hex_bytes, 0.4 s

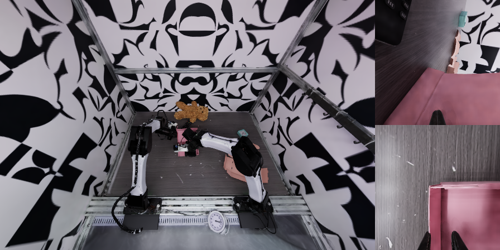R -5 758 345, -36 93 0, -7 -3 100, 23. L -48 733 480, 93 36 -8, 37 -93 6, 0. Camera 802, 0 78 62, 100 0 0

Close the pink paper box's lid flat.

82584D800855801810FFF7F97FE8028057F5801FFF
